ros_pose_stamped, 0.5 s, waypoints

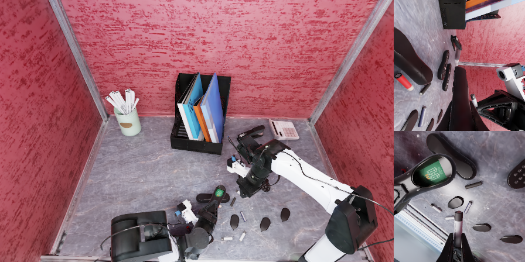R 231 -106 150, -12 20 -97, 59 -77 -23, 9. L 205 2 109, 87 -47 -13, 12 -5 99, 20. Camera -111 81 910, 65 -1 -76, -1 -100 1
right_pose: {position: {x: 0.2308, y: -0.1059, z: 0.1503}, orientation: {x: -0.941, y: -0.317, z: 0.027, w: 0.114}}
right_gripper: {position: 0.0091}
left_pose: {position: {x: 0.2054, y: 0.0022, z: 0.1093}, orientation: {x: 0.642, y: 0.389, z: 0.337, w: 0.568}}
left_gripper: {position: 0.0203}

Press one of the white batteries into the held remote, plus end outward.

right_pose: {position: {x: 0.2328, y: -0.0608, z: 0.1734}, orientation: {x: -0.996, y: 0.031, z: 0.066, w: 0.057}}
right_gripper: {position: 0.0000}
left_pose: {position: {x: 0.2054, y: 0.0023, z: 0.1092}, orientation: {x: 0.643, y: 0.389, z: 0.337, w: 0.567}}
left_gripper: {position: 0.0000}
